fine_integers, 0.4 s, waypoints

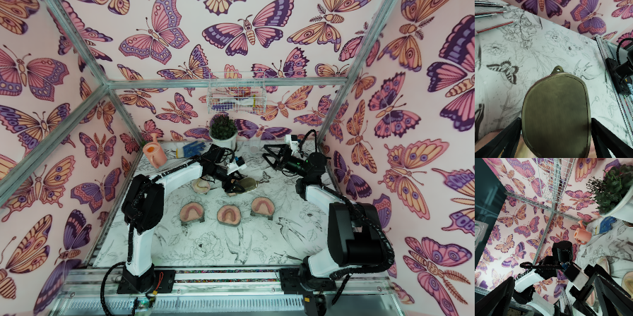R 399 -163 291, 48 87 12, 34 -6 -94, 95. L 351 -65 123, -15 -83 -54, -94 -5 35, 83. Camera -49 -48 798, 64 0 -77, -1 -100 -1
39862,-16339,29148,-14859,1278,-6869,9540,35137,-6538,12328,17263,-13560,5541,8266

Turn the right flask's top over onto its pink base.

40934,-17255,27601,-15224,2019,-5974,9540,33543,-8095,11145,16894,-17113,5372,6000
